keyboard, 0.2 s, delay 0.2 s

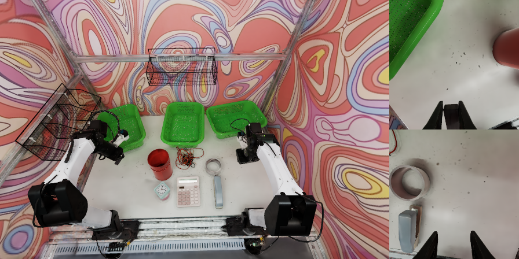R 230 713 394, -5 97 24, 98 1 19, 40. L -388 714 419, 13 96 24, 89 -1 -45, 18. Camera 881, -1 77 64, 100 1 0

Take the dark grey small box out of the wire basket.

R> x1 L> d2 f25 w2 e3 x13
